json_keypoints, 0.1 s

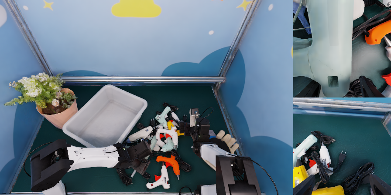R 374 -304 101, 87 1 -49, 4 -100 5, 92. L 174 -36 36, 26 -29 -92, -56 -82 10, 64. Camera -136 -52 895, 65 -1 -76, 0 -100 1
{"right": {"points": [269.9, -305.0, 160.6, 372.3, -248.3, 98.8, 376.4, -359.7, 104.1]}, "left": {"points": [143.4, -1.1, 146.4, 150.8, -70.5, 40.1, 198.0, -1.4, 31.6]}}

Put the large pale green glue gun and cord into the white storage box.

{"left": {"points": [144.0, 1.8, 142.5, 153.2, -65.7, 35.9, 197.2, 0.5, 27.8]}}
